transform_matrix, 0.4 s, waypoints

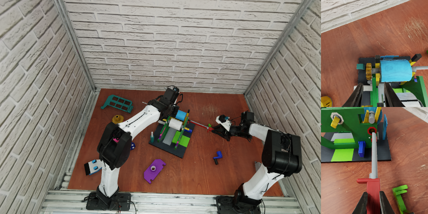R 370 -242 86, 34 77 -55, 91 -41 -1, 19. L 445 15 178, 60 -29 -74, -43 -90 0, 32. Camera -111 93 905, 61 -2 -79, 2 -100 4
right matrix: 0.235 0.911 0.339 0.370 0.495 -0.412 0.765 -0.242 0.837 -0.012 -0.548 0.086; gripper: 0.019
left matrix: 0.671 -0.434 0.601 0.445 -0.323 -0.901 -0.291 0.015 0.667 0.001 -0.745 0.178; gripper: 0.032

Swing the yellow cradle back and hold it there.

right gripper: 0.007
left matrix: 0.659 -0.397 0.639 0.463 -0.286 -0.918 -0.276 0.003 0.696 -0.001 -0.718 0.171
